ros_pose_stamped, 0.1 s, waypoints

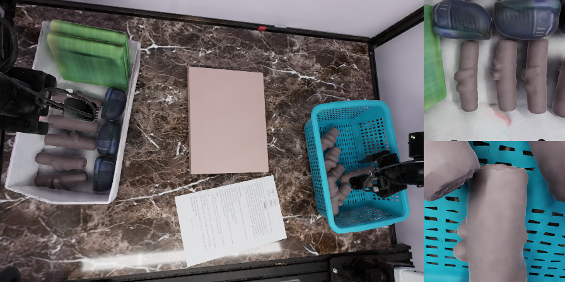R 284 -434 45, 1 0 -100, 97 26 1, 75. L 423 406 170, 10 -12 -99, -98 13 -12, 55. Camera 289 202 702, 13 -22 -97, -2 -98 22
right_pose: {position: {x: 0.2841, y: -0.4340, z: 0.0446}, orientation: {x: 0.609, y: 0.793, z: 0.003, w: 0.005}}
right_gripper: {position: 0.0752}
left_pose: {position: {x: 0.4229, y: 0.4057, z: 0.1705}, orientation: {x: -0.654, y: 0.752, z: -0.078, w: 0.001}}
left_gripper: {position: 0.0547}

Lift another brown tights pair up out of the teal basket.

right_pose: {position: {x: 0.2832, y: -0.4349, z: 0.0328}, orientation: {x: 0.606, y: 0.795, z: 0.001, w: 0.007}}
right_gripper: {position: 0.0756}
left_pose: {position: {x: 0.4182, y: 0.3981, z: 0.1791}, orientation: {x: -0.651, y: 0.753, z: -0.092, w: -0.023}}
left_gripper: {position: 0.0540}
